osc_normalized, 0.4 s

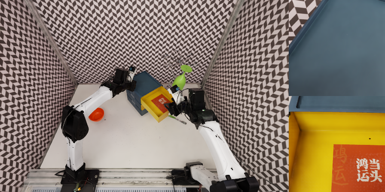R 320 -192 282, 66 53 -53, 63 -78 1, 56. L 523 21 235, 73 -39 -57, -47 -88 0, 5. Camera -118 -63 870, 64 1 -77, 1 -100 -1

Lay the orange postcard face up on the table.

[0.386, 0.321, -0.228, -0.179, 0.190, 0.040, -0.18, 0.000, 0.000, 0.000, 0.000, 0.000, 0.000, 0.90]
